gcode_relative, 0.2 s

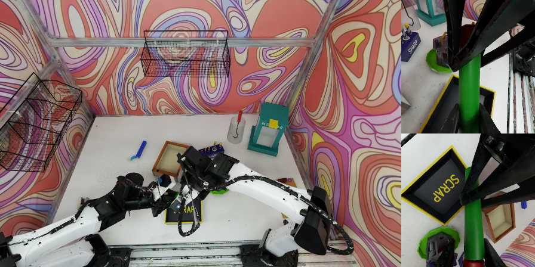R 191 -17 187, 20 37 -91, 58 70 42, 35. L 171 33 153, 25 -86 -45, -93 -34 13, 20. Camera -124 -49 874, 64 -2 -77, -3 -100 0

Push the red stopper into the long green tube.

T1 G91 G1 X1.7 Y-15.5 Z-3.4 A0.5 B2.5 C-6.7 S35.9
T2 G91 G1 X2.8 Y23.6 Z6.2 A2.7 B5.0 C4.5 S0.0
